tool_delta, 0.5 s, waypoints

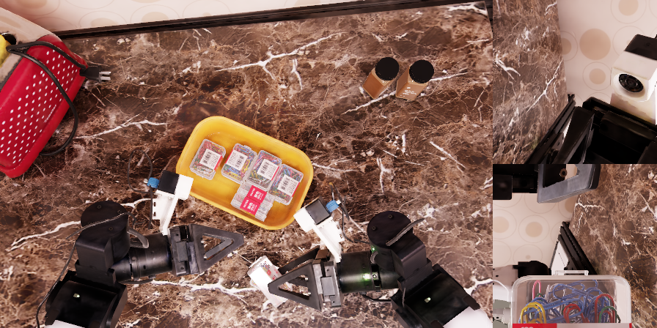R 48 751 -12, -95 29 -11, 24 92 30, 48. L -32 727 46, 94 27 20, 29 -96 -8, 62. Camera 951, -1 98 22, 100 1 0

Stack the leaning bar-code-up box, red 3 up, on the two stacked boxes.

R476531487468485465489 L517456523552491512508
